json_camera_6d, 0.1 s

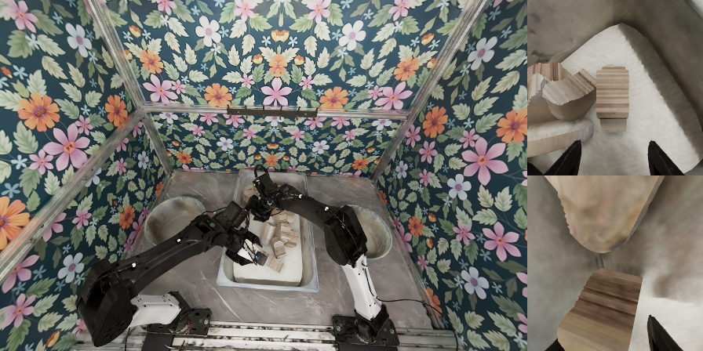R -58 165 895, -55 45 70, 78 58 24, 53. L -31 270 725, 56 57 60, -51 81 -29, 56. Camera 865, 1 -69 -72
{"right": {"position": [-0.058, 0.165, 0.895], "rotation": [0.303, -0.680, 0.668, 0.776, 0.583, 0.242], "gripper": 0.053}, "left": {"position": [-0.031, 0.270, 0.725], "rotation": [0.651, 0.149, -0.744, -0.512, 0.810, -0.286], "gripper": 0.056}}

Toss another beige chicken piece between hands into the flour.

{"right": {"position": [-0.059, 0.166, 0.895], "rotation": [0.302, -0.678, 0.670, 0.778, 0.581, 0.237], "gripper": 0.054}, "left": {"position": [-0.032, 0.270, 0.725], "rotation": [0.652, 0.148, -0.744, -0.511, 0.811, -0.286], "gripper": 0.056}}
